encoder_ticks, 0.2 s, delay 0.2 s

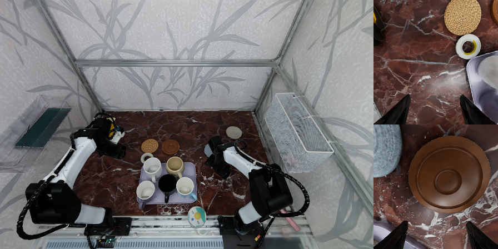R joints 20 89 53 -51 0 62, 249 -216 46, 6 2 -100, -67 -74 -6, 84. L joints 1 82 71 -64 3 15, 298 295 154, 24 -6 -97, -25 -97 -1, 71. Camera -117 -56 883, 64 0 -77, 0 -100 0
2274,3060,2656,1472,2050,2755,84,2056,2987,2853,1325,2085,2217,71

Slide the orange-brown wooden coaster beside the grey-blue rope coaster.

2293,3071,2662,1428,2048,2806,83,2055,2990,2851,1325,2086,2216,70
